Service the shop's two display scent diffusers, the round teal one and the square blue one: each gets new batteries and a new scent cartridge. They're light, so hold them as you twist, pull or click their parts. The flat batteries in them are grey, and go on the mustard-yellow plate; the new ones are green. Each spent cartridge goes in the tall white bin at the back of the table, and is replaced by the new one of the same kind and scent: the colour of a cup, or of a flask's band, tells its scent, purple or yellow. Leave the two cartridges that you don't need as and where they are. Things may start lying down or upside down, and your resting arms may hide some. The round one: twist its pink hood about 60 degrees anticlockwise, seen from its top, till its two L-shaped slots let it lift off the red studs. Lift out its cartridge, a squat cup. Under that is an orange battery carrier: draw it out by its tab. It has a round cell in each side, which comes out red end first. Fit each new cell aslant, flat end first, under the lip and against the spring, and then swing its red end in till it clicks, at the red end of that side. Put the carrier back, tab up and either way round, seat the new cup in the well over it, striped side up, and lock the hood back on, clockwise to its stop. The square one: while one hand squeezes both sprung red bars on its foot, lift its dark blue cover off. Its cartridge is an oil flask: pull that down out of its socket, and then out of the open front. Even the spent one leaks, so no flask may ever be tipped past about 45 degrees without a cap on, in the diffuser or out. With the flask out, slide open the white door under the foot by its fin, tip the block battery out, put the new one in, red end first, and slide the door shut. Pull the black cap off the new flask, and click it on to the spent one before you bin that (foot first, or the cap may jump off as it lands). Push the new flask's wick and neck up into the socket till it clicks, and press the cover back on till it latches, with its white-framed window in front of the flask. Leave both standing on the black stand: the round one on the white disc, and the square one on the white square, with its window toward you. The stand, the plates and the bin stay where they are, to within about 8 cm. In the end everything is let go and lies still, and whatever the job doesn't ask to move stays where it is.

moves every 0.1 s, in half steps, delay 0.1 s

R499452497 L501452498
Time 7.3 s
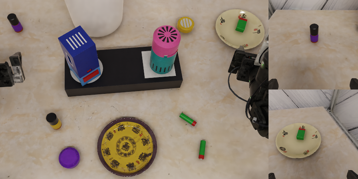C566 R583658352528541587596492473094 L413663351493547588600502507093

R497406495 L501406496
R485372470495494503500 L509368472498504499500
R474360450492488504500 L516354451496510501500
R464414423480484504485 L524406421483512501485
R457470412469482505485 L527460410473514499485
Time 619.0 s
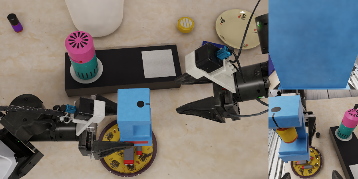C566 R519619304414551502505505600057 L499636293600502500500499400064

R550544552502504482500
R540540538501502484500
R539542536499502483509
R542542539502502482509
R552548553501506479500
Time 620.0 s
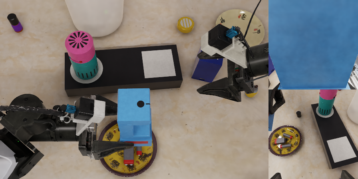C566 R535632323423564510514502599079 L499636293600502500500498400064

R541544537497504482509
R544544546498502480509
R554550560499506479505
R544544546497504482500
R543544542497504482500
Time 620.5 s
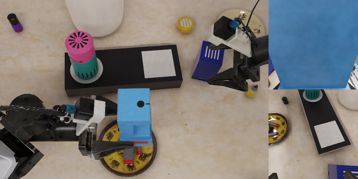C566 R543641333430570512519502598087 L499636293600502500500498400064

R544544544498504480500
R551548555498506480500
R543544543497504482500
R539540536497502484500
R532534530499502485500
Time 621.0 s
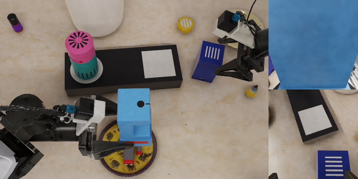C566 R551648342437576515524501597087 L499636293600502500500498400064

R532532530498502487500
R530532525496502486500
R525530519496502488500
R520526515495500490500
R520524511497500491500
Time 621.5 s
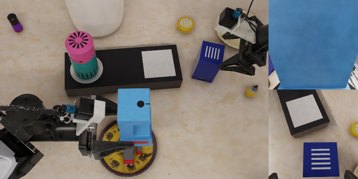C566 R555651347441579516526499597087 L499636293600502500500498400064

R519522513496500492500
R520522511494502492500
R519524513494502492500
R515522507494500492500
R512518502496500494500
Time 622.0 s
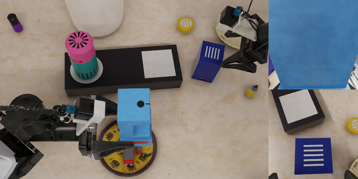C566 R557653350444581517527498596087 L499636293600502500500498400064

R509516499495500496500
R509514499495500496500
R507514498495500496500
R505514497495498496500
R505512497495498496500
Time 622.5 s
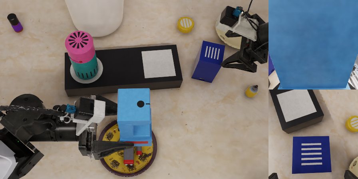C566 R558654350444581518527498596087 L499636293600502500500498400064

R503508497
R502504494
R500500494
R499500496
hold
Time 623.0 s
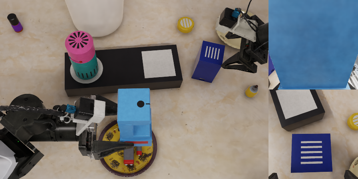C566 R559655350446582516526499596087 L499636293600502500500498400064

hold
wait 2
R490516505
R480532508500502500500
R473544510
R470552507
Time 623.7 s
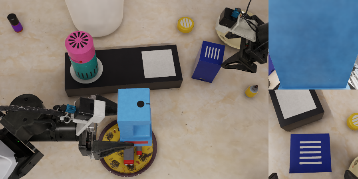C566 R559656351446582516527499596087 L499636293600502500500498400064

R467550506
R475536506
R479528506
R482526505
R481530500
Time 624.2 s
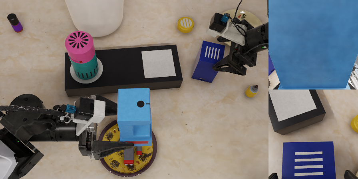C566 R555662352446582517527498596087 L499636293600502500500498400064

R480532498
R480532498
R479530499
R482526498
R485522495
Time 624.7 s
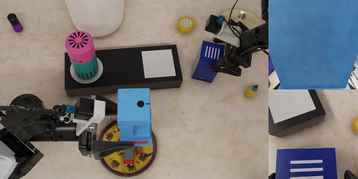C566 R553665353446582517527498596087 L499636293600502500500498400064

R487518494
R490516492
R490516492
R488516492
R490514492
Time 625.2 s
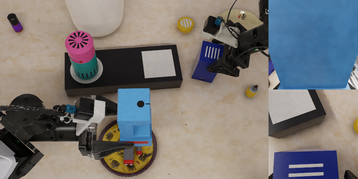C566 R553666353446582517528498596087 L499636293600502500500498400064

R494508498
hold
hold
hold
hold
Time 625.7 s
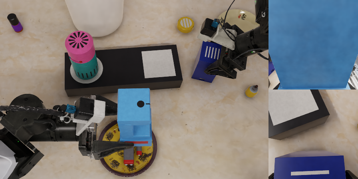C566 R551668353446583516528499596087 L499636293600502500500498400064

hold
R501500498500500500460
R501500498500500500460
R500500500500500500460
R500498500500500500460
R500498500500500500460
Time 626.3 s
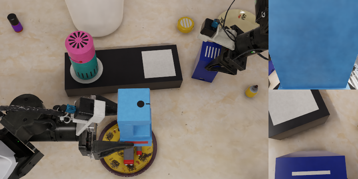C566 R551668353446583516528499596064 L499636293600502500500498400064

R500500500500500500460
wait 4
R500476500 L499528515500500506490
R501454498 L499554529499500515490
R501440498 L498566537500500519490
R490420484505498504490 L498568539504500520490
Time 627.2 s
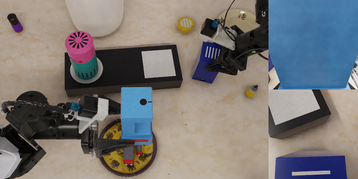C566 R552667352446583514528501596064 L500641296600507501501496400064

R482404471510496508490 L497568535506502519490
R475392456511494510490 L498574533506504521490
R466388444513492513490 L496554518503506516490
R460398436510490514490 L495530503503506509490
R457406431508490515490 L496508492505508504490
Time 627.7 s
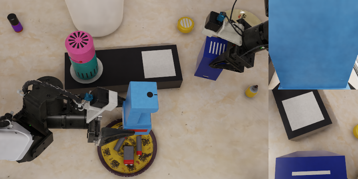C566 R550655348446582517527498596064 L500653304598518503504496400064

R465426446506492515490 L497502491504508499490
R465424446508492515490 L497500491504506499490
R464422444507492517490 L496500492503506499490
R461412434509490518490 L496500492
R465420446507492517490 L497500495
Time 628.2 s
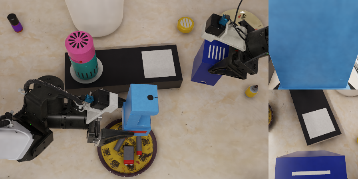C566 R545642337441579517522496597064 L499654304598519502502498400064

R466420444507492517490 L499502496
R464422442507490517490
R460414436509490518490
R466420444510492516490
R466418444509492518490
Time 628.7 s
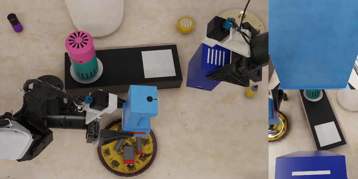C566 R540631327436575517518493598064 L499654303598519500501498400064

R466416443507492517490
R461408439509490518490
R466414449511492516490
R467406447513492517490
R468406445511492516490
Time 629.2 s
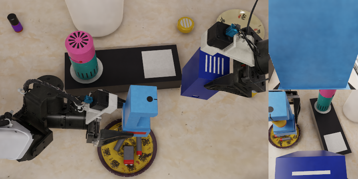C566 R535621318433572515514492599064 L499654303598519500501498400064

R464400438513490519490
R469412448511492518490
R468414443511492518490
R466416443509492518490
R464414442511492516490
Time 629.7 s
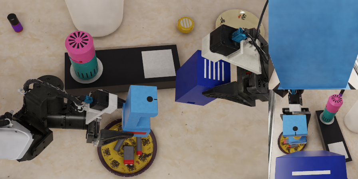C566 R530610309429569514510490599064 L499654303598519500501498400064

R469416446511494516490
R479432462510496516490
R477454475508498513490
R471470484507498511490
R466476487509496511490
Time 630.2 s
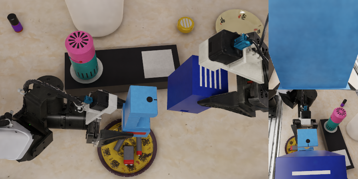C566 R525603302426565513507489599064 L499654303598519500501498400064

R471480493510500509490
R477482499510502508490
R479480501512502508490
R480480502514502509490
R481480500514502509490
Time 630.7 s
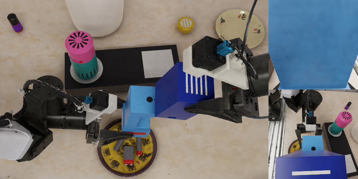C566 R520604300425565511506491599064 L499654303598519500501498400064

R485476501514500509490
R489472503514500509490
R492472504514500509490
R494472504515500507490
R495474503513500506490
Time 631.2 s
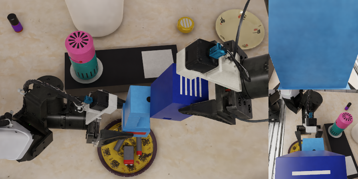C566 R518605300424565511507490599064 L499654303598519500501498400064

R496474501513500506490
R496476501512500508490
R497478501511500506490
R499486502505500504490
R497496501
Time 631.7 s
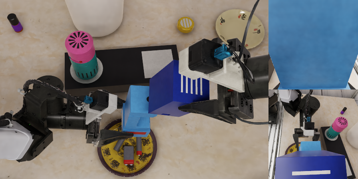C566 R518602300423562515507485599064 L499654303598519500501498400064

hold
hold
R479502501
R460504501499496502490
R457512503
R465522510
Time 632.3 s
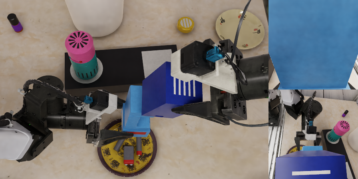C566 R514601299422561513504485599064 L499654303598519500501498400064

R481532513
R489536513
R496526511
R499514508
R501506511
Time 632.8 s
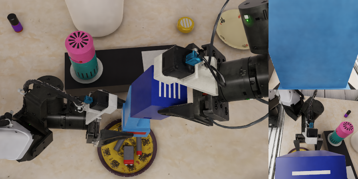C566 R510606300422561513505486599064 L499654303598519500501498400064

R503506516
R504508520
R503508524
R491502520
R481496513
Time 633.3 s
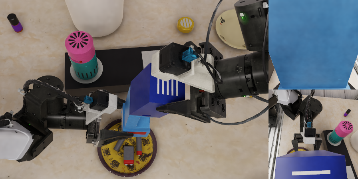C566 R509607302422562512505487599064 L499654303598519500501498400064

R480490510499498496490
R482490515494498492490
R484490518491496489490
R484490516491494489490
R486492512491492489490 L501498496
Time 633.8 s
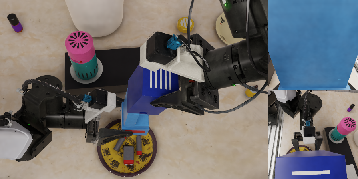C566 R507608304426567508504493600064 L499654304598519502502498400064

R486492512491488489490 L501498496
R489494509494494492490
R492498506496502494490
R491500501499500496490
R491502501499496496490
